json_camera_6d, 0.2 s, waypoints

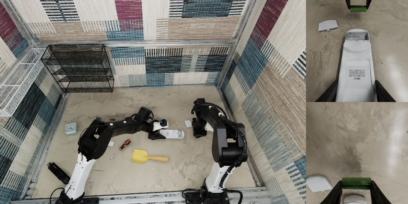R 255 181 944, 5 60 80, -4 80 -60, 43. L 64 187 974, 83 37 41, -5 79 -62, 54. Camera 891, -1 -63 -78
{"right": {"position": [0.255, 0.181, 0.944], "rotation": [0.998, 0.003, -0.067, -0.043, 0.799, -0.599], "gripper": 0.043}, "left": {"position": [0.064, 0.187, 0.974], "rotation": [0.552, -0.491, -0.674, -0.052, 0.786, -0.615], "gripper": 0.054}}

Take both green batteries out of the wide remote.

{"right": {"position": [0.258, 0.198, 0.951], "rotation": [0.999, 0.016, -0.047, -0.042, 0.773, -0.633], "gripper": 0.037}, "left": {"position": [0.064, 0.187, 0.974], "rotation": [0.552, -0.491, -0.674, -0.052, 0.787, -0.615], "gripper": 0.014}}
